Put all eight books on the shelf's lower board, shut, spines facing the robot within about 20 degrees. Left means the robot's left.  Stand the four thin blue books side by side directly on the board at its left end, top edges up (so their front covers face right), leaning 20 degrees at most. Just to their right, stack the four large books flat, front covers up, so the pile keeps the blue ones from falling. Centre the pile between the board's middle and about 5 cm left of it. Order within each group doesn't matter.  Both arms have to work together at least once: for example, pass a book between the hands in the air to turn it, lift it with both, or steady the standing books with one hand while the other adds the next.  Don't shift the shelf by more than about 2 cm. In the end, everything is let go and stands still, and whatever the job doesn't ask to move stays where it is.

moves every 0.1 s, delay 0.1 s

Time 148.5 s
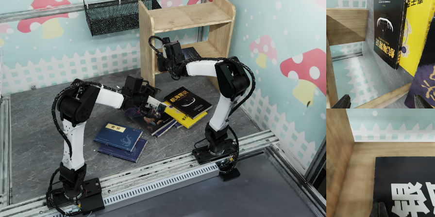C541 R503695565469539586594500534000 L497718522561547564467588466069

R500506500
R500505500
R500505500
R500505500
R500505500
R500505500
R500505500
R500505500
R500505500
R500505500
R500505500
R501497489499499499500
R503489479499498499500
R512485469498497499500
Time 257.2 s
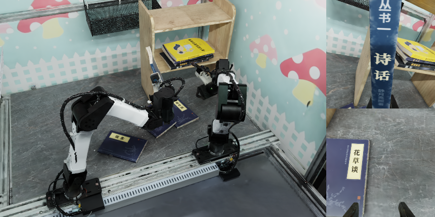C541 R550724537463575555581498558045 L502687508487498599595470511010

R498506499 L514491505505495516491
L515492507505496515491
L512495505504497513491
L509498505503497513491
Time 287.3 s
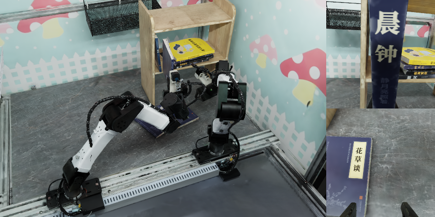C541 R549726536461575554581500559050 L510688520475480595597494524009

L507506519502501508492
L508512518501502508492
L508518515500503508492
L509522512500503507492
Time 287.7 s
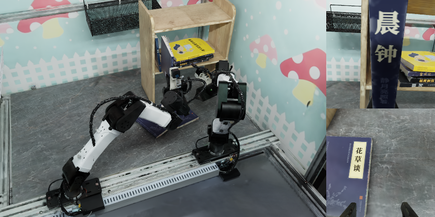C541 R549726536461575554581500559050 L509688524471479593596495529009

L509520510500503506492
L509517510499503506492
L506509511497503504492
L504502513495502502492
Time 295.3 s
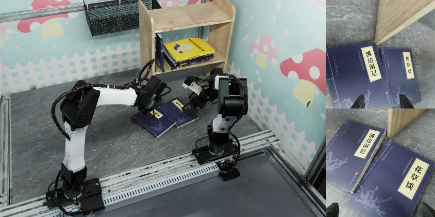C541 R530729523427563527537503593090 L490719510509568573579450536036

R474498473501478511500 L485528468475500484500
R475500474501479511500 L487528471475501484500
R477503475501479511500 L488529473475501483500
R479509479501479512500 L493530478476501483500
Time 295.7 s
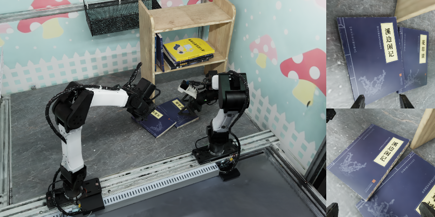C541 R523730518420559512517502599091 L486727503523580556571447547036

R481513483501479512500 L498528483476501483500
R484515487502485510500 L504524490483501487500
R487511491503491508500 L506525495489500492500
R490507494503495507500 L506527495492500497500
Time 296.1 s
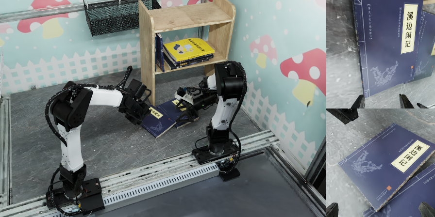C541 R519738513416554497499504600091 L485734500536584541563446556036

R491505497501497507500 L503524496494499500500
R492504497499498506500 L501519498496498501500
R493502496498499506500 L499517498497498501500
R493501495498499505500 L498518498496497502500
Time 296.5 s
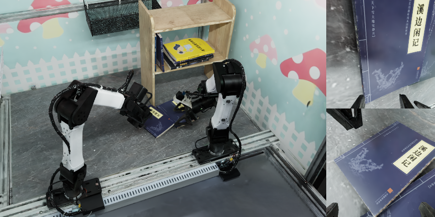C541 R517741514415553497496499600091 L487738500539584539562445556036

R493502494496499505500 L497519498496497502500
R493503494496499505500 L497519498496497502500
R494502494495500505500 L497517498496498502500
R495499494495500505500 L496514497496498502500
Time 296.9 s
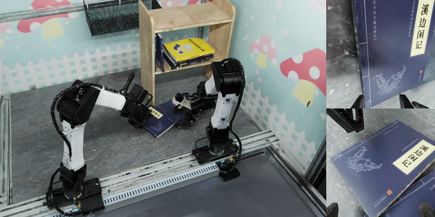C541 R516744514415553498496498600091 L488741501539584539561445557036

R496496494495500505500 L496512496496498502500
R496496493495499504500 L495510496496498502500
R496495492495499504500 L495511495496498503500
R496496492494499504500 L495511495496498503500
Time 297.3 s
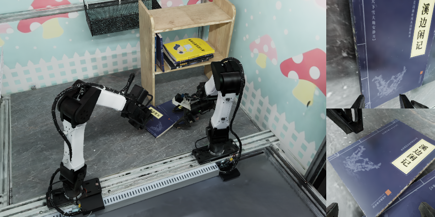C541 R516744514415553498496497600091 L488742502540583539561445556036

R497496493495499504500 L495511494496498503500
R498498493495500503500 L494510495496498503500
R499498495497500502500 L494508496497498503500
R500499497 L496506496497499502500
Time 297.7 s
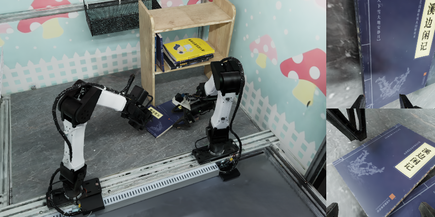C541 R515743513413549496496501600091 L488743501539584538561446558036

L497504497
L497502498
hold
hold
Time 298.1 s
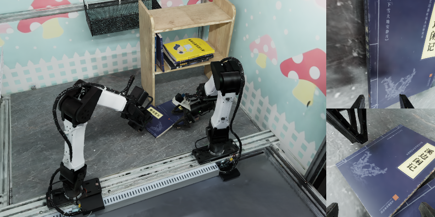C541 R515743512413549495496502600091 L487744500538585536562448559036

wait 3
R499502500 L499501502
R497504498 L498503502
R495506498 L497505502
R495505499 L498505503
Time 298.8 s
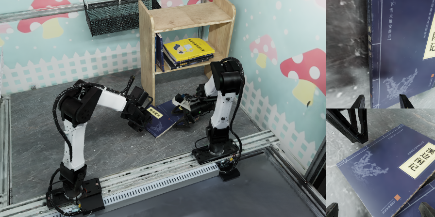C541 R515744511413549495495503600091 L487745500537586535562449560036

R496506503 L499506504
R498507504 L501506506
R499509504 L502507506
R499508503 L502507506
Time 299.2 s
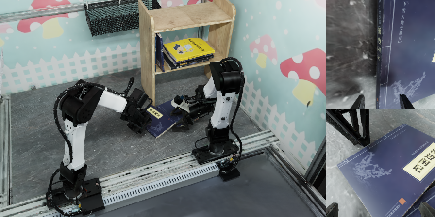C541 R514745510413548495495503600091 L486747499536587534562450561036

R499506503 L502506506503500498500
R499505503 L502505506503500498500
R500505503 L503505507503500498500
R500504502 L503507507
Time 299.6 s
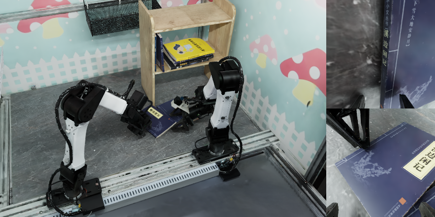C541 R513746511412548495495502600091 L486750499537586535562450560036

R500504502 L502510505
R500503502 L500513503
R500503502 L498516501
R500500500500500500500 L500500500500500500500
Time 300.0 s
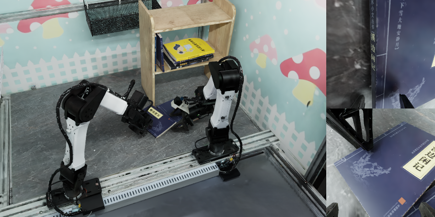C541 R513747511412548495496502600091 L488750501539584538561446558036

L500500500500500500500
hold
hold
R497505497 L500500502497500502500
R495510494500501498500 L502500506495500504500
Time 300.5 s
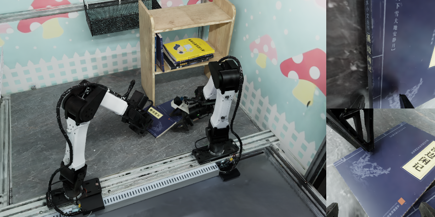C541 R513747511412548495496502600091 L488749502539584538560445558036

R493509493 L505499509496500504500
R493505497 L508497512498500502500
R487503497 L502495513
R481502496 L496493515
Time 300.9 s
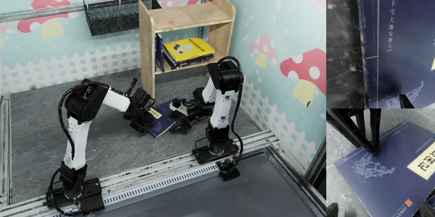C541 R511748509412548497496500600091 L488750502535587533562451561037

R472505495 L487493515503501498500
R467508493496499500500 L480493514504502498500
R467509490495499501500 L478493513505502497500
R468504490495498503500 L479493512506503497500
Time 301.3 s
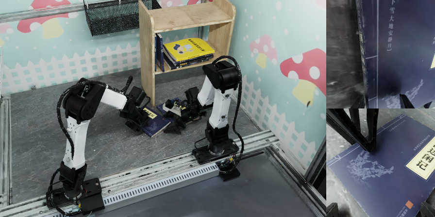C541 R504750511414551500498497600092 L481750503533589531562455564037

R479502490495499502500 L493489513507504497500
R489502489494499501500 L503486514507504497500
R495502488494498501500 L511477516507503497500
R497503488494497500500 L513468519507503496500
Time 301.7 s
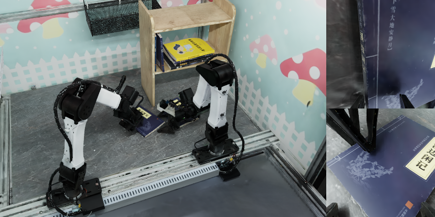C541 R498751511413550501499497600092 L476750504533589530562455564037

R497503488495498500500 L517459522507503496500
R497503489495500500500 L520451527508502495500
R495503489496507500500 L524446530510502494500
R493503490496513500500 L529444534512502492500
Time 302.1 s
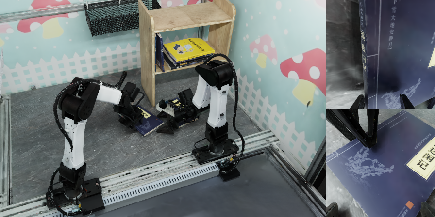C541 R497750511413549502501498600092 L475746503529592526564462567037

R491502492496519500500 L532448534513503491500
R489501495496523501500 L535452535515503489500
R488501496495525502500 L534462530516503488500
R488500497495526502500 L533470526516504488500
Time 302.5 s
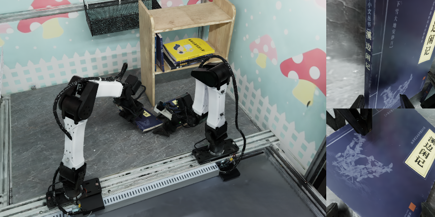C541 R494751510415549521521496598092 L475740504525594523565466568037

R491499497494517503500 L530483519516504487500
R495500495493509502500 L528493512515504487500
R497501495494502502500 L527498508516504486500
R497500496495501502500 L527502505515504486500
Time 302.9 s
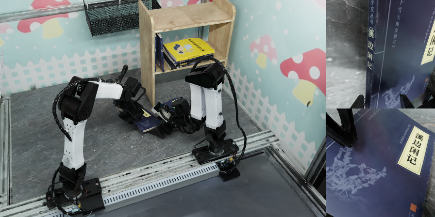C541 R493751510420550535538497592092 L475742503525593526565464567037

R497499498497500502500 L524497506518504482500
R498498500 L519488510521504479500
R498498501 L516486514522505476500
R498498501 L513486517522506475500
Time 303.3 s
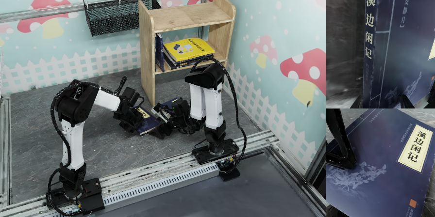C541 R492752508420550533538500593092 L477748500535587535562450560037

R498498502 L512480519523507474500
R499499502 L512474520524508475500
R499499502 L513471520524508476493
L512470520525508476493
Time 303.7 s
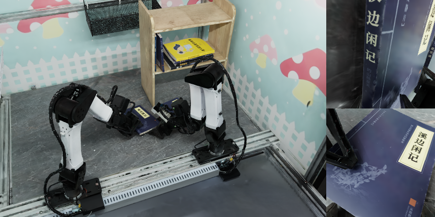C541 R492751508419549533538501592092 L477749502553572545551430551036

L513471521525507477482
L513470520525507477485
R501498501 L512470517522505480474
R501497497 L507477513517502484479
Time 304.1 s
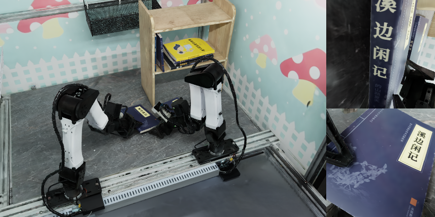C541 R493751510420549535541501591092 L479746504569550552538414533017

R507493493499497497500 L502487508509499490488
R514488492498496495500 L500494503504499495492
R522480491497497490500 L500488502502499497492
R525478493497497487500 L500484502502499498492
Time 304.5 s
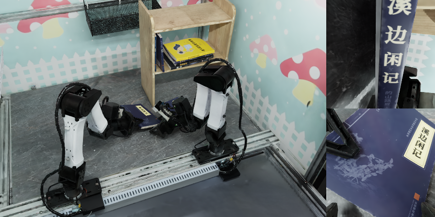C541 R494748508421552532539504592092 L480742506574539555530408524009

R526486497497499484500 L500483501
R523494499497500482500 L500480500
R521499498497500482500 L500479499503499498492
R517493501500500486500 L500478500503500498492
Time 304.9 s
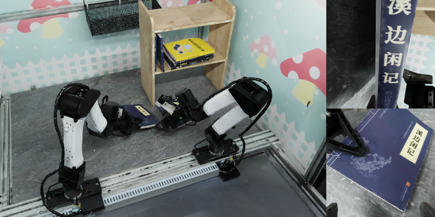C541 R500741505425560527538506592092 L479741505573540556530408527009

R512485506503500490500 L501477501504500498492
R508483509505500493500 L502477502505500497492
R506482511506500495500 L503477502506500497492
R504480512508500496500 L502476502507500497492
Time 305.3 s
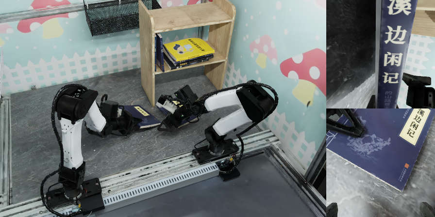C541 R504741502432570522538509592092 L478740504572542555530409529009

R503478513509500498500 L503475503507500497492
R501475513509500498500 L503475503507501497492
R500478514510500499500 L504475504508501497492
R499481515510500500500 L504476504508501497492
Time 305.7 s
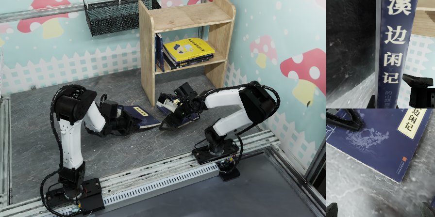C541 R505739502435574519538510592092 L478740503572543555531410531009

R499484515511500501500 L505476505508501497492
R498483516512500502500 L505476505508501497492
R497482517512500502500 L505476505508501497492
R496482518512500503500 L505476506509501497492
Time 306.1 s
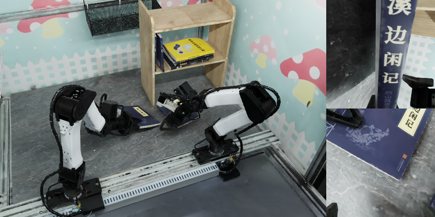C541 R506739501437575518538510592092 L478740503571543555531410531009

R497483516511501502500 L504478506508501497492
R498488512508501502500 L504483506507501497492
R498492508505501502500 L503486505506501498492
R498496505503500501500 L503489504505501498492
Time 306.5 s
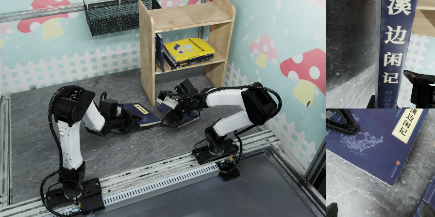C541 R506735504436573524538503593092 L478736503572540556530409528009

R498498503 L502491503504501498492
R498499501 L502494503503501499492
L501496502
L501498501
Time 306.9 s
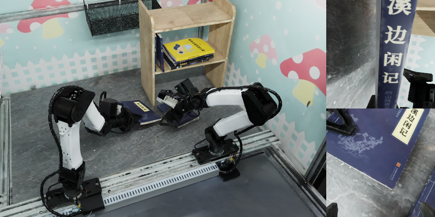C541 R505734505435571526538500593092 L479734504573538557528407525009

hold
L501498501
hold
hold
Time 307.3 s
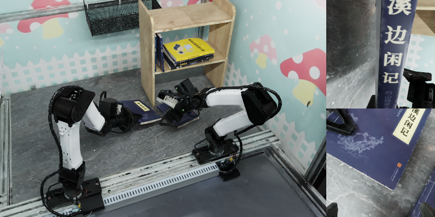C541 R505734506435571526538500593092 L479734505573537557528407524009

hold
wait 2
R507500504499499501500 L499499499501498502492
R515499508499497501500 L499496499503497504492
R526498514500494502500 L498491499505495507492
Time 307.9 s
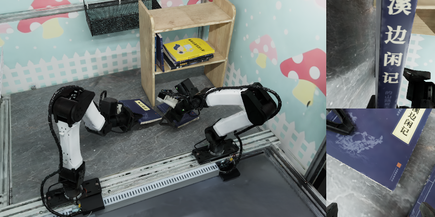C541 R506734507435571527539501592092 L479733505573536557528407522009

R531498512500489503500 L496491498506493511492
R524498504499487503500 L494497499504493511492
R523498498499483505500 L494499500505491513492
R524498496499481506500 L495499500507489516492
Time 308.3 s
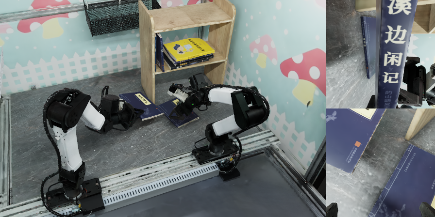C541 R517733516435570529541500591092 L481726504570534562533407514009

R521498496499484506500 L496500500506489515492
R521498495499482507500 L497494502508488515492
R522498493500481509500 L497492505510486516492
R520498493499485508500 L496494506508487515492
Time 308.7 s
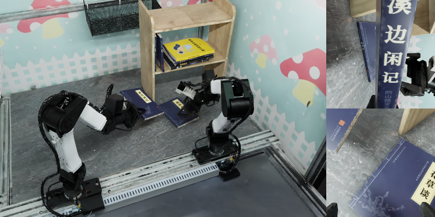C541 R527733522431568524533500595092 L483723502563536569543410507009

R519502491500485510500 L499491507510486515492
R518505489500484511500 L499489508511485516492
R516506489498488511500 L497492508510486515492
R512507487498489510500 L499489507511485516492
